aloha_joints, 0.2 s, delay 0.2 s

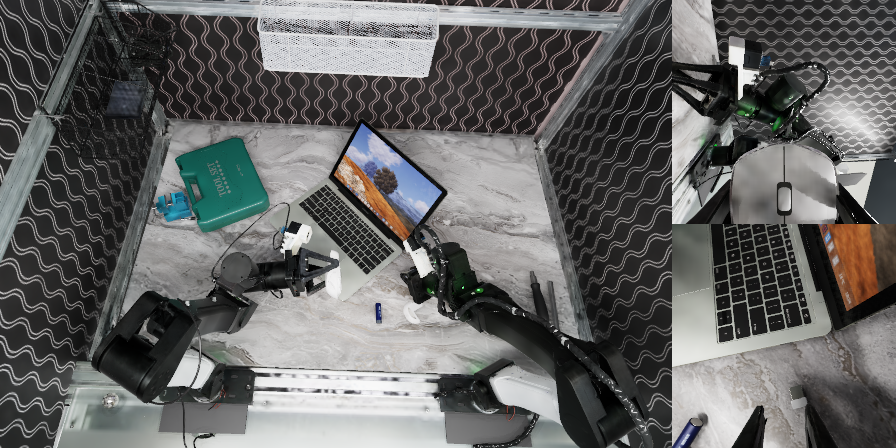R joints 29 70 28 -7 -7 1, 261 -142 61, 50 42 -76, 53 -84 -11, 28. L joints -28 81 16 76 56 -100, 203 43 211, 11 -99 10, 1 10 100, 57. Camera -110 44 989, 47 -1 -88, 3 -100 2
[-0.494, 1.410, 0.272, 1.330, 0.971, -1.743, 0.62, 0.498, 1.216, 0.482, -0.128, -0.123, 0.017, 0.30]

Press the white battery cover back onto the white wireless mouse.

[-0.494, 1.410, 0.272, 1.330, 0.971, -1.743, 0.51, 0.567, 1.273, 0.683, -0.578, 0.034, 0.688, 0.30]
